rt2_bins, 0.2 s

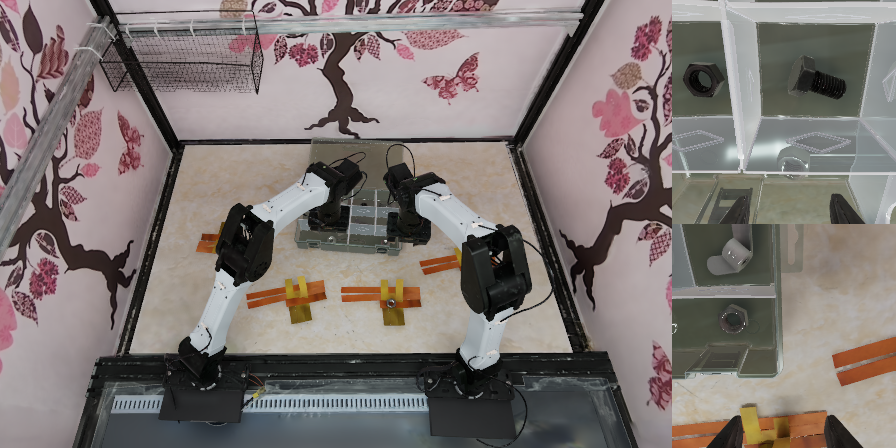R 328 -168 105, 7 -2 -100, -8 -100 1, 45. L 377 28 64, 6 1 -100, -6 -100 -2, 44. Camera -180 -25 995, 53 3 -85, 3 -100 -2

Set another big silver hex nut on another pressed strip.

0 128 128 128 128 128 128 123 129 129 121 127 128 129 129
